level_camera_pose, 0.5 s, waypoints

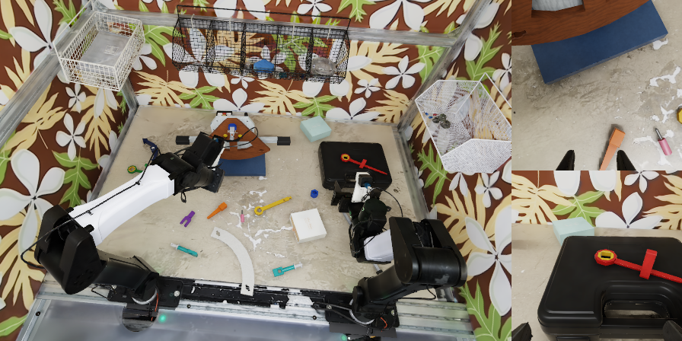R 330 776 487, 2 20 98, 100 -2 -2, 95. L -110 716 473, 16 84 52, 93 5 -37, 33. Camera 876, 2 82 57, 100 -3 0
R582694372502520598600498498095 L472679368516584552593505463033

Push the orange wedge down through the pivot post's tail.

R583694372502520598600498498095 L466704352536587534568501427028
